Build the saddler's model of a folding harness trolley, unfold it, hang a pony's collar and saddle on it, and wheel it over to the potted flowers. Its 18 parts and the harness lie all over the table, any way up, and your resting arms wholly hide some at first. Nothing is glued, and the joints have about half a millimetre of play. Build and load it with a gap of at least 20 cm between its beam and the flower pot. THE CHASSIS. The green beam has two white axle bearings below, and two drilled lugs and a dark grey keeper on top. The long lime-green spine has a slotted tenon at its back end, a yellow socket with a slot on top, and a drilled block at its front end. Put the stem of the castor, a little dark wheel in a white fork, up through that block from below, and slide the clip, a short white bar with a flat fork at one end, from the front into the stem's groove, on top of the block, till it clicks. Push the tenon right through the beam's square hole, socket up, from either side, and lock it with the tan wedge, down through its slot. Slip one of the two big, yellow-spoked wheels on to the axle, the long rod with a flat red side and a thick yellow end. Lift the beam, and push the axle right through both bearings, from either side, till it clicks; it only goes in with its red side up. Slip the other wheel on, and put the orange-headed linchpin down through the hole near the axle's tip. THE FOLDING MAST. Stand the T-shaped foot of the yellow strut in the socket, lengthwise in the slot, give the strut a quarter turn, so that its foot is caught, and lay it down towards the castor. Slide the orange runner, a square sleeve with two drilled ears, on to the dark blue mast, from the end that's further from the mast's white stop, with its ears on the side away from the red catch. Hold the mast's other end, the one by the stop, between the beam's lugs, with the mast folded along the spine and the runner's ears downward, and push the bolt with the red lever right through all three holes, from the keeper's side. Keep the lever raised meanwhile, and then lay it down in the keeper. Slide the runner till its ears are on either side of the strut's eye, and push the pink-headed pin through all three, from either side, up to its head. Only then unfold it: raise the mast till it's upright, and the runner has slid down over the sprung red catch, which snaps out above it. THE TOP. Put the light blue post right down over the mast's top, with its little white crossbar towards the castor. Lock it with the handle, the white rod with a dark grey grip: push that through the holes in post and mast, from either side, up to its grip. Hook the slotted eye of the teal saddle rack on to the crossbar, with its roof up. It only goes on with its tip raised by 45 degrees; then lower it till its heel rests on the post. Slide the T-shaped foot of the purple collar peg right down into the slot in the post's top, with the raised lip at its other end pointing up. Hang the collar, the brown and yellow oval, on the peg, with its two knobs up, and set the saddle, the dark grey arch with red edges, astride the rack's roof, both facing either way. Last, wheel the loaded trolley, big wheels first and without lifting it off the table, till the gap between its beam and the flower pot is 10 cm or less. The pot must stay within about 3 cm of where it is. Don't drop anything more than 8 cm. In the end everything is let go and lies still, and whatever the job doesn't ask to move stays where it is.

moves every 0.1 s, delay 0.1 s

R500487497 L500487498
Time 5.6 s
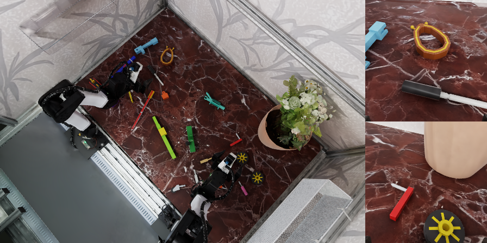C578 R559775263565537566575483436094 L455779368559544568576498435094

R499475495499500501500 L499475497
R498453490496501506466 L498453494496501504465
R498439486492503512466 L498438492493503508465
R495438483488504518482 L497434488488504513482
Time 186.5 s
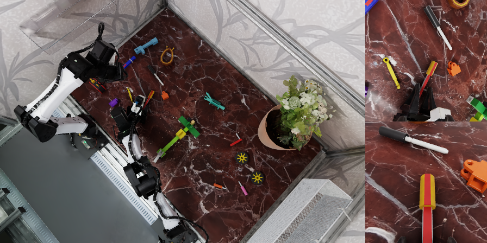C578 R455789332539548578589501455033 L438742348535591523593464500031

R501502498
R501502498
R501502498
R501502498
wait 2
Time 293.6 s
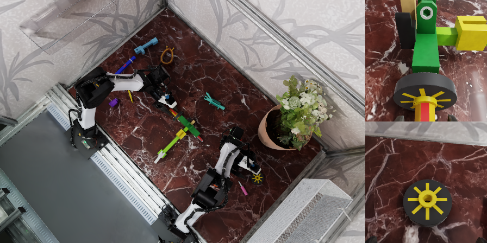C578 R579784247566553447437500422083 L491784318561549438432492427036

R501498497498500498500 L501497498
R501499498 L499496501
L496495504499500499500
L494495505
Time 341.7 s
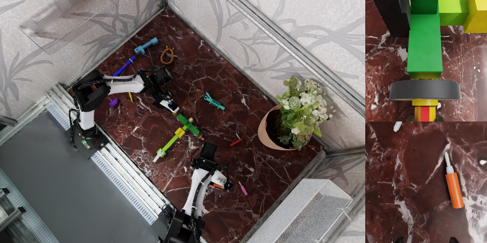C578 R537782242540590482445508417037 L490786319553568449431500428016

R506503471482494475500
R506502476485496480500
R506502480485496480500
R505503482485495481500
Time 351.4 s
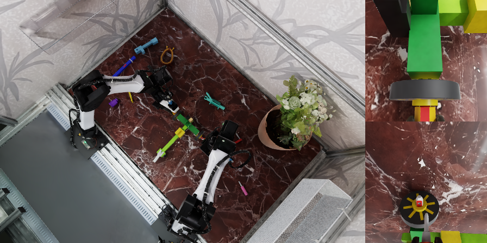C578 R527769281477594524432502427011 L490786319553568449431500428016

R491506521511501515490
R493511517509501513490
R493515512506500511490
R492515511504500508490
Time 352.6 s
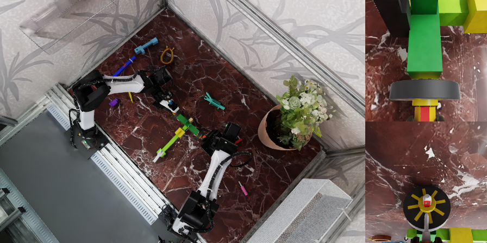C578 R526774285467588534431502428011 L490786319553568449431500428016

R495509507501500506490
R495507505501500505490
R496503504501500503490
R498499503
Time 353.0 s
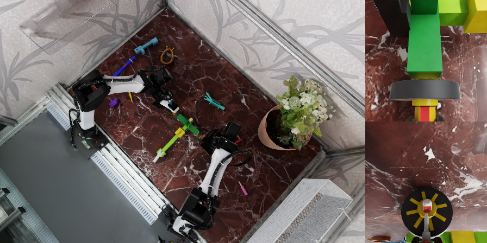C578 R525776286464587534430500428011 L490786319553568449431500428016

R499499502
hold
hold
hold
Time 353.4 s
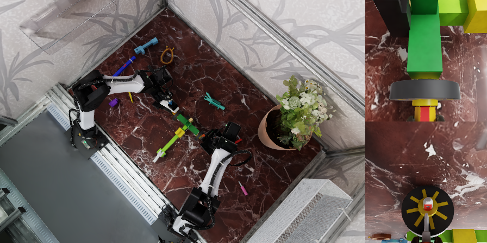C578 R525776287463586536430500428011 L490786319553568449431500428016

R500501499
R500503499
R500505499499500501490
R499506498
R499506498
R498504498
R499503499
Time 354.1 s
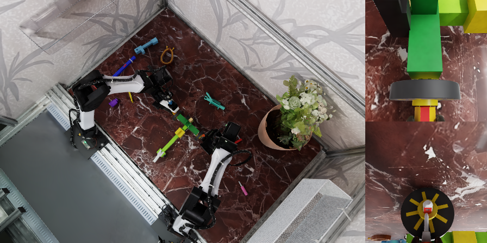C578 R525777287463586535430499428011 L490786319553568449431500428016

R499502499
R499502499
R499502499
R499502499
R499502499
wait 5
R500501500
R500502500
R500502500
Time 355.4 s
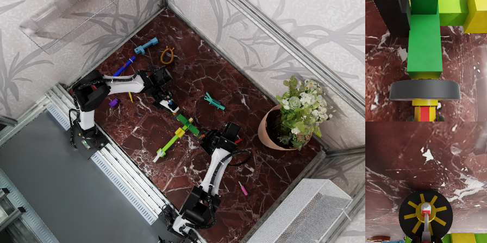C578 R524778287463586535430499428011 L490786319553568449431500428016

R501503500
R501503500
R501503500
R501503499
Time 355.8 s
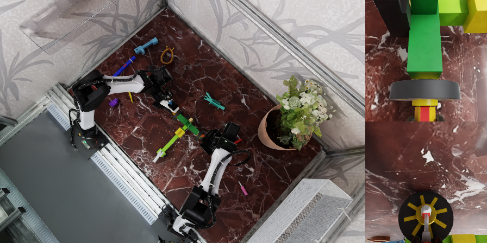C578 R524778287462586535430499428011 L490786319553568449431500428016

R501503499
R501503499
R501502499
R501501499
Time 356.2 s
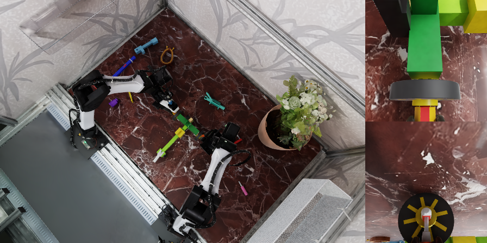C578 R524779287462586535430499428011 L490786319553568449431500428016

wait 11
R500500500500500500490
hold
hold
R500503500
R500506500
R500507500500499501490
R500508500
R500508500
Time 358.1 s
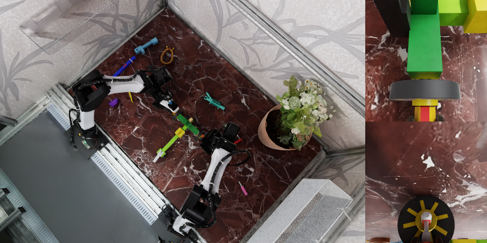C578 R524780287462586535430499428011 L490786319553568449431500428016

R500507500
R500505500
R500503500
R500502500
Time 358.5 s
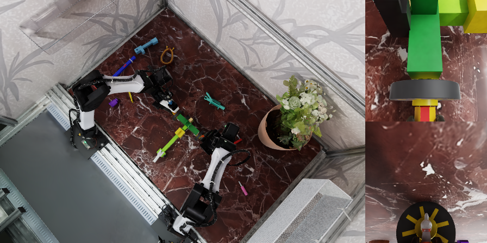C578 R524782287462586535431498428011 L490786319553568449431500428016

hold
hold
hold
hold
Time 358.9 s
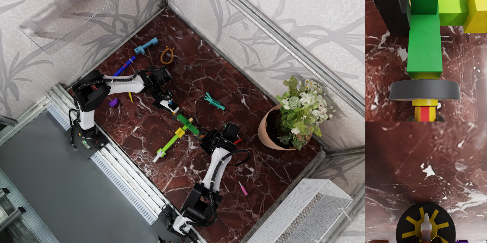C578 R524782287461585535431498428011 L490786319553568449431500428016

hold
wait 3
R500500500500500500522
R500500500500500500522
R500500500500500500518
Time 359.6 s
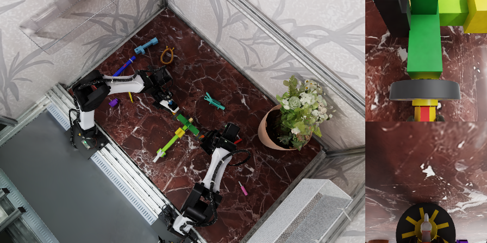C578 R524782287461585535431498428022 L490786319553568449431500428016

hold
R500498502
R500498502
R500498502
R500498502
R502494500
R503490498
R505486497
R507482496
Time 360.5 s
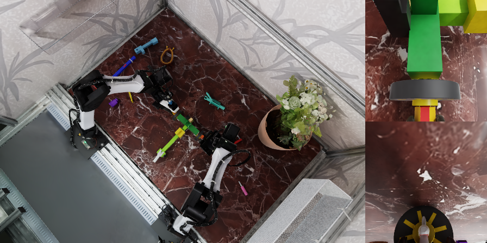C578 R524783286460585534431497428031 L490786319553568449431500428016

R508478497
R508476497
R505479498
R503481500
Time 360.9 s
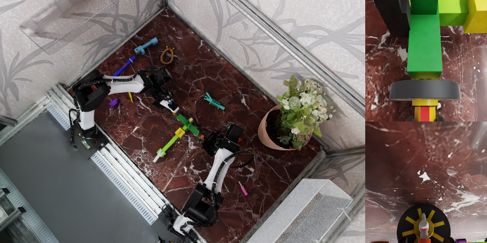C578 R526781284460586533431495428031 L490786319553568449431500428016

R502483501503500499500
R502483502503500499500
R502483503504500498500
R502483503504500498500
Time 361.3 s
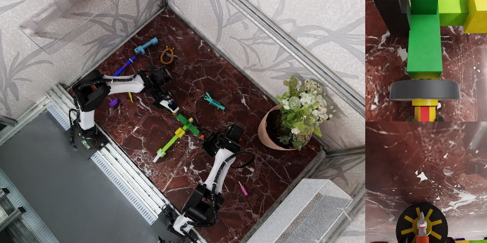C578 R526780284460586532431494428031 L490786319553568449431500428016

R502485503504500498500
R502489502
R501494502
hold
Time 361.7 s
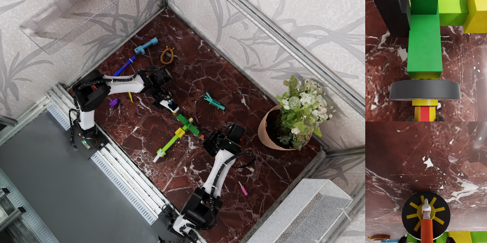C578 R527776284461585535431498428031 L490786319553568449431500428016

hold
hold
L500500500500500500521
L500500500500500500521
L500499500500500500518
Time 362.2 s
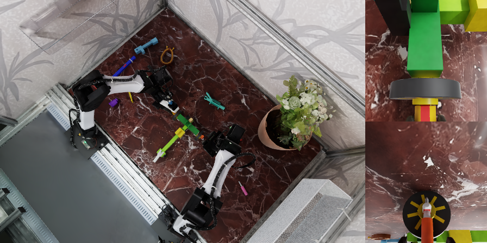C578 R527776284461585535431498428031 L490788319552569450431499428027

L504492499500501497500
L507487499500501495500
L507487500500501495500
L507488500500501495500
L507488500500501495500
L505485502500501495500
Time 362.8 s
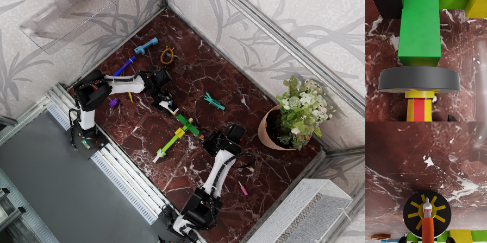C578 R527776284461585535431498428031 L488790319550571450431497427036

L502484505500501495500
L499483507500500496500
L495485506
L493486508
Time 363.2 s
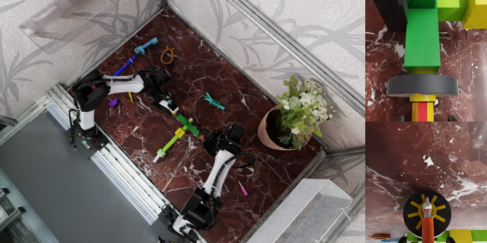C578 R527776284461585535431498428031 L489786319552569449431499428036

L492487508
L493487507500500500500
L493488505499499502500
L493488505498495506500
